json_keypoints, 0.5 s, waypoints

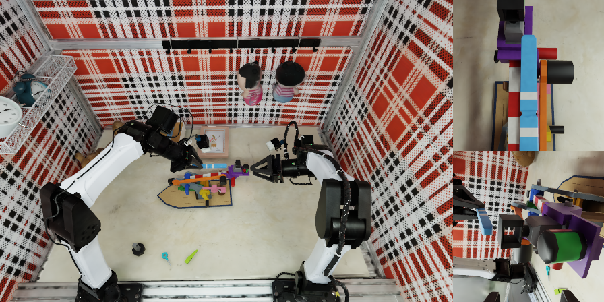R 338 -165 206, 10 96 -27, 18 -28 -94, 40. L 342 26 239, 7 -66 -75, -100 -4 -6, 11. Camera -133 -64 879, 64 0 -77, -1 -100 -1
{"right": {"points": [326.3, -280.4, 238.6, 333.0, -156.9, 234.9, 343.7, -173.9, 177.9]}, "left": {"points": [333.8, 104.9, 329.4, 327.0, 25.3, 238.5, 357.4, 26.6, 240.2]}}

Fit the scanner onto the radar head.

{"left": {"points": [350.9, 95.0, 311.4, 348.6, 12.4, 223.9, 368.5, 13.1, 225.0]}}
